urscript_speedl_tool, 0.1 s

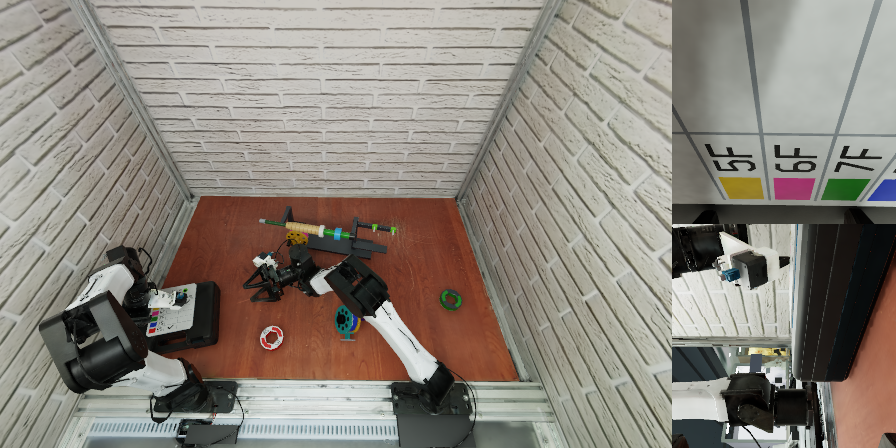R -257 803 381, -88 0 -48, 0 100 1, 92. L -559 800 314, -34 94 -6, 22 2 -97, 61. Camera 881, 0 78 63, 100 0 0

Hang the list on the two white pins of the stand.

speedl(in_tool([0.000, 0.000, 0.000, 0.00, 0.00, 0.00]), a=5) # right
rq_move(0) # right
speedl(in_tool([0.050, 0.003, -0.003, 0.00, 0.01, -0.04]), a=5) # left
rq_move(90) # left
